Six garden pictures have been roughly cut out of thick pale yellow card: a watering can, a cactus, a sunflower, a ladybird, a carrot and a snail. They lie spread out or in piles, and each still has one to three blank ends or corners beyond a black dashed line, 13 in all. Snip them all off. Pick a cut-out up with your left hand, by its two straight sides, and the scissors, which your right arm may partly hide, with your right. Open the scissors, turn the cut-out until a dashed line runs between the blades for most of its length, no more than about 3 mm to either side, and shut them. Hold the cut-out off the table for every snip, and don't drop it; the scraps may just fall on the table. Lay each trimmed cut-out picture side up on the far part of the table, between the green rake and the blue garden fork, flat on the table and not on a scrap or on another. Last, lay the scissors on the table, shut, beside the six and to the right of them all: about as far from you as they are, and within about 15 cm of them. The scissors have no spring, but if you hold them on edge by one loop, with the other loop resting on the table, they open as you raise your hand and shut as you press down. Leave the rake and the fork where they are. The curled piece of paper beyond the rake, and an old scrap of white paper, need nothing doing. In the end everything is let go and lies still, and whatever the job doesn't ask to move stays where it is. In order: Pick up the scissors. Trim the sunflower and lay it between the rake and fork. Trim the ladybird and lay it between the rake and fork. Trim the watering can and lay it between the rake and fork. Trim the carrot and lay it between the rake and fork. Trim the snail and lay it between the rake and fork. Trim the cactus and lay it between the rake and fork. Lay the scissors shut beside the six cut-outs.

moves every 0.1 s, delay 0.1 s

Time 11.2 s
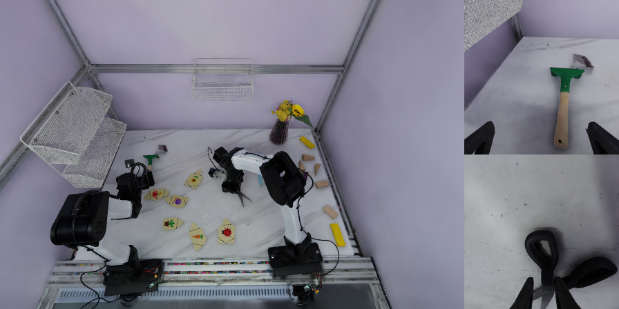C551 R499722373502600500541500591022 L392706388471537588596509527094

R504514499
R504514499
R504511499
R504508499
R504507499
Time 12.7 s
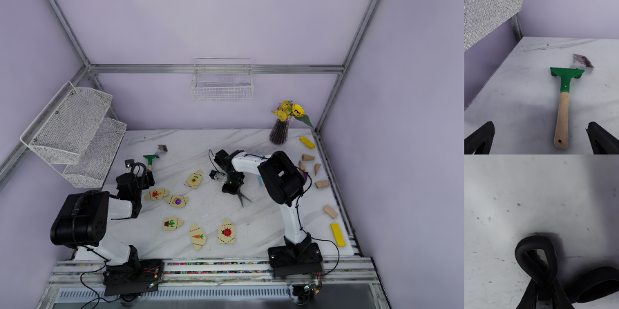C551 R500726373501600500542500591014 L392706388471537588596509527094

R501501499500500499488
R501496499
R501492499
R501488499500506500490
R501485499500512500490
R501485499500526500490
R500485500500538500490
R499485501500552500490
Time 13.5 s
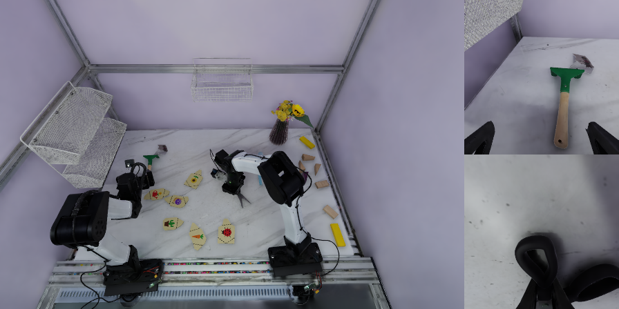C551 R501726373502600499555500584014 L392706388471537588596509527094

R498485502501563500490
R497486503502570501490
R497487504502574501490
R496487504502575501490
R496487504502576501490
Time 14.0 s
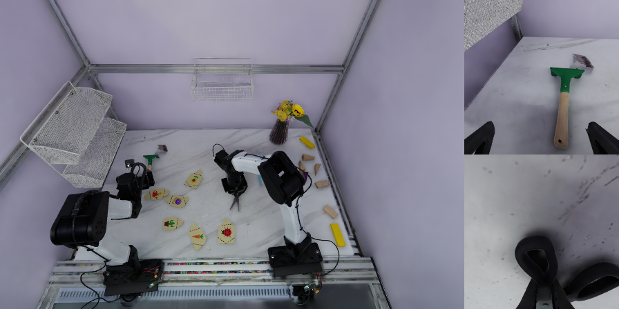C551 R502725374502600497597499523014 L392706388471537588596509527094

R496487504503577501490
R496487505503577501490
R497487504502572501490
R497487505503566501490
R497489505503554501490
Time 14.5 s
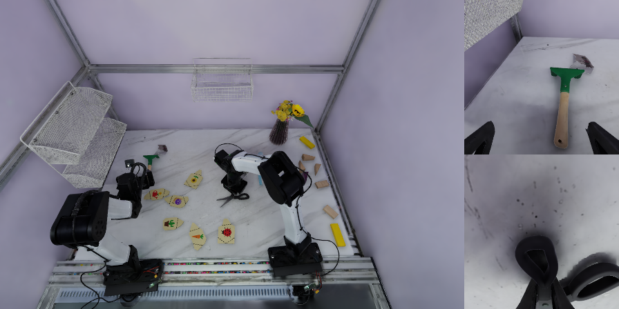C551 R503725374501600496579497438014 L392706388471537588596509527094

R497492505503544501490
R497495505502530501490
R497497505502520501490
R498500504502512501490
R499502503502507500490
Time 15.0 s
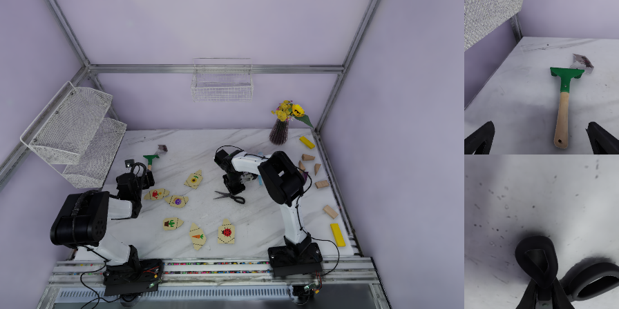C551 R503726374499600498544498410014 L392706388471537588596509527094

R500501502501504500514
R500500501501502500508
R501500501500501499507
hold
hold
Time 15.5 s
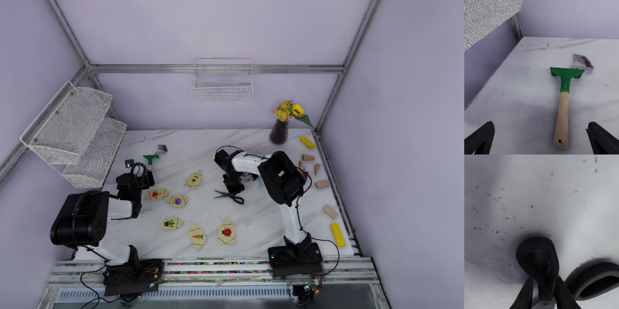C551 R503726375498600499540500408022 L392706388471537588596509527094

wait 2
R501494500
R501488500
R501481500
R500474501
R500472502501492500500
R500472501502485501500
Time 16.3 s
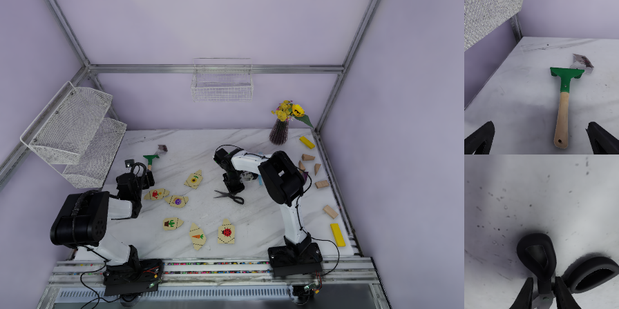C551 R503724375499600497540498408022 L392706388471537588596509527094

R501476500502472501500
R500478501502461501500
R499479503503447503500 L514503501495504498493
R498479504503437503500 L527505502490508497493
R498480504503430503500 L540506504485511496500
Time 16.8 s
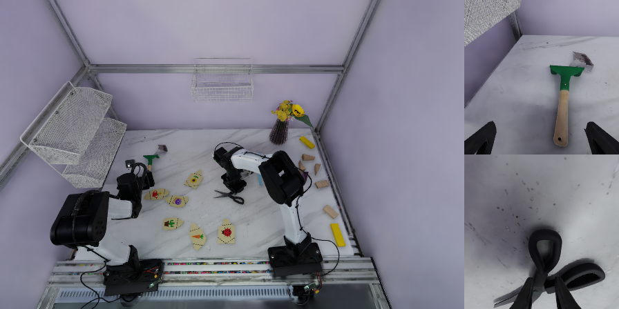C551 R503722374501600495571495429022 L394707387473540587596510525090

R498480504503427504500 L546503506484513495500
R497480505504445504500 L533505503486509496500
R496481505504445504500 L532512498484509496500
R496480505504441504500 L535515496481510496500
R496480505504452504500 L530508498486508497500
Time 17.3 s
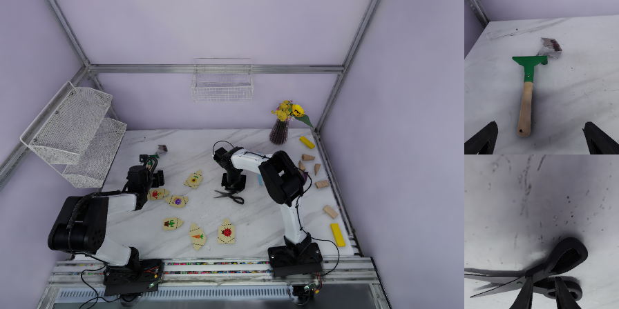C551 R502722374503600494600497494022 L408709389487555582599509510088

R497480505504454504500 L534507500485509497500
R497480506504454504500 L536512498482510497500
R496480506504463504500 L529511498485508498500
R497480501510471508494 L532512498483509498500
R497480497515478512494 L536515495481510499500
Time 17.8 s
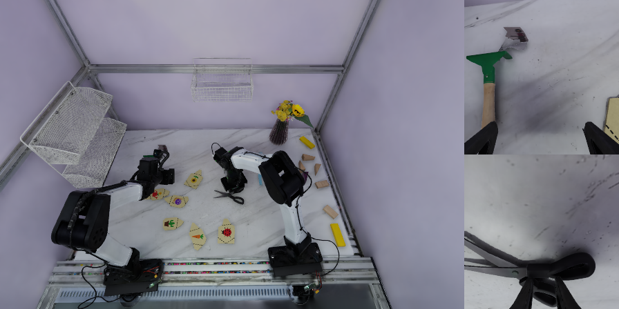C551 R502722373504600494590499544021 L421710391499568574600507495088

R497481498514484512500 L530512497484508499500
R492481502517486515500 L533512496483509500500
R488483505519485517500 L534514494481509501500
R489485503516488515500 L529512495484508501500
R487483503517487516500 L532511494483509501500
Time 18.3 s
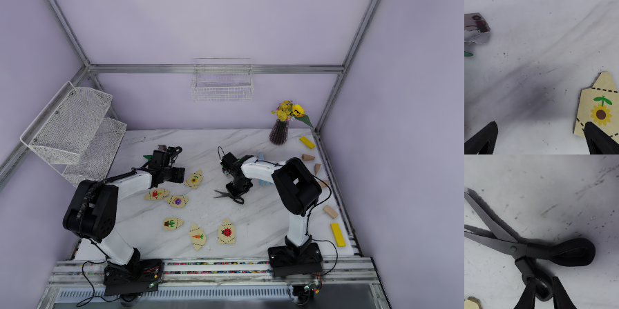C551 R506721367495600505581501558016 L434712392507580560598505482088

R483482504519485519500 L533513492481509502500
R486484502516487516500 L527511494484508502500
R485482502516487517500 L528511492484508502500
R482481507517488517500 L523511489484508503500
R484482503516488517500 L525510493485508503500
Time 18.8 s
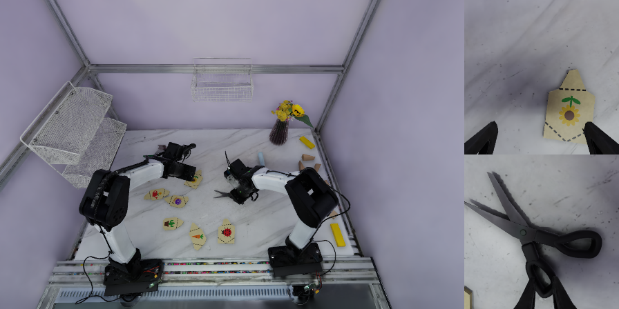C551 R506720364481597516573503568016 L446715393512588545596502471088

R484481505514490514500 L520509492488507503500
R483480506514490515500 L515508490489506503500
R484480505514490515500 L512508490489505503500
R487481503514490515500 L513507493490505503500
R487481504514490514500 L512507493491505502500
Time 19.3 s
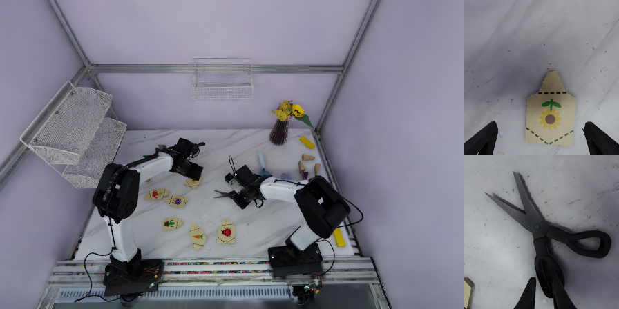C551 R506720361470593523566503575016 L453716393513593535593501464088

R486480507513491513500 L509506492492504502500
R486480505514491514500 L505505492494503502500
R486480503515490515500 L503504493495503502500
R488480501516488516500 L503504494496502501500
R486479504515490515500 L503504495497502501500
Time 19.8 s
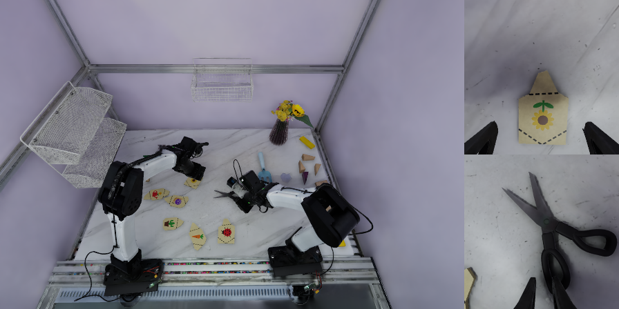C551 R506720358460587527560502580016 L455717392512595530592500462088

R485477508513492513500 L503504496497502501500
R484477509511494511500 L502503496498502501500
R485478510509495509500 L501502498
R488480508508496508500 L500500499
R489482507507496507500
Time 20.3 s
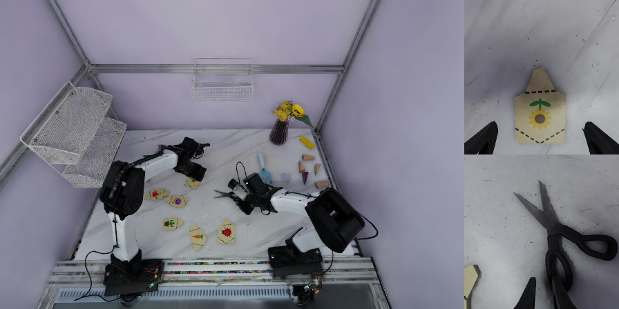C551 R505719358453583530556501583016 L456718391512595527592500460088

R491484506506497506500
R494490504504498504500
R497496502
hold
hold
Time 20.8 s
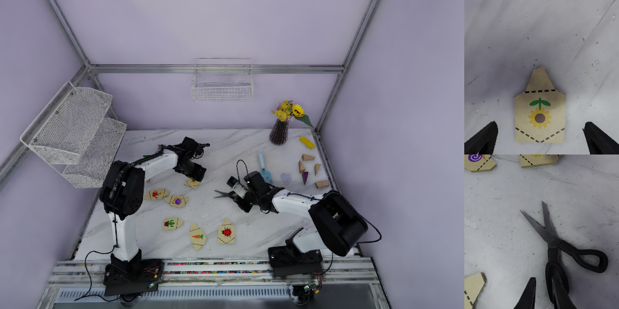C551 R503715360447578533553500585016 L456718391512595527592500460088

hold
R501501499
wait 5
R502506502499493499500 L501505504
R503511504499486499500 L501511508
R502516504499486499500 L501514508
R497515501500488500500 L501514507
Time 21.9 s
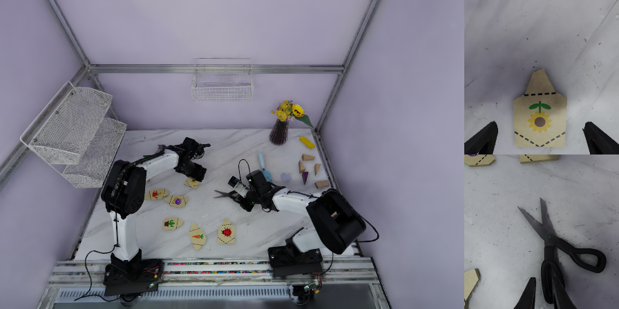C551 R505717361447579530549500587016 L456720391512596526592500460088

R491506501502491502500 L500507506
R491504502503494502500 L500506505
R494507501501496502500 L499507503
R496508500 L499508502
R497510499 L498510500
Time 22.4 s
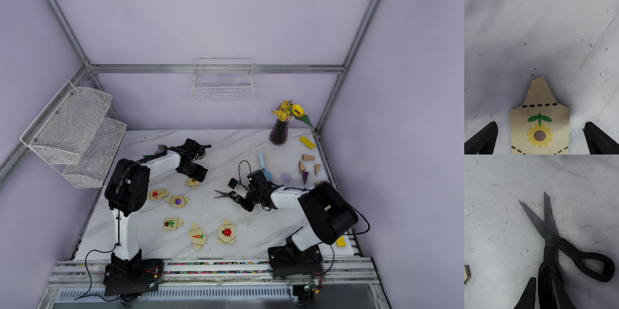C551 R504720361444578527543499590016 L457723393512595527591500460088

R497510499 L497511499
R497510499 L497512498
R497510498 L496512497
R497507499 L496511496
R497505500 L496508496
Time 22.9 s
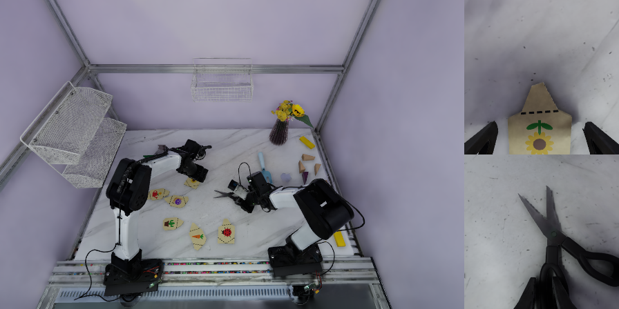C551 R504723361444578527542500591016 L457725394512595528591500460088

R498504499 L496507497
R498504498 L496507497
R498504498 L496507496
R499504498 L497506496
R499504499 L498503498
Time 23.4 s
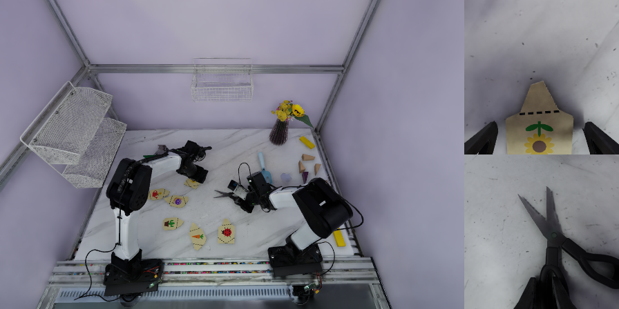C551 R504723361443578527542500591016 L457726393512595528591500459088

R500503499
R500503498
R501502499
R502502499
R502502499
R502502499
R501502499
R501502499
R501502499
R502502499
R502502499
R501502499
R501502499500501499484 L500500500500501500460
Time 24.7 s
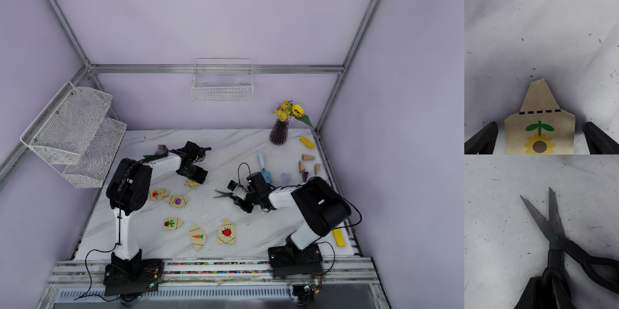C551 R503724361442577526541500591016 L457727393512595527591500459088

R501502499500501499484 L500500500500501500460
R502501500500501499492 L500500500500500500460
R502501499500501499493 L500500500500500500460
R502501499500501499493 L501500500500500500460
L500500500500500500460
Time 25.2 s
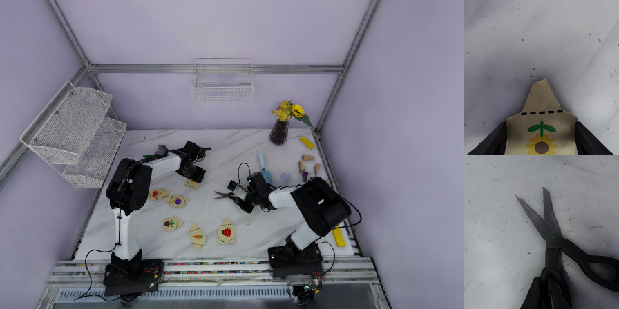C551 R503724361442577526541500591009 L457727393512595527591500459067

R502491498496502500493
R502481497493504502493
R502475496487507504493
R500472496483509508493
R496469498480510511493
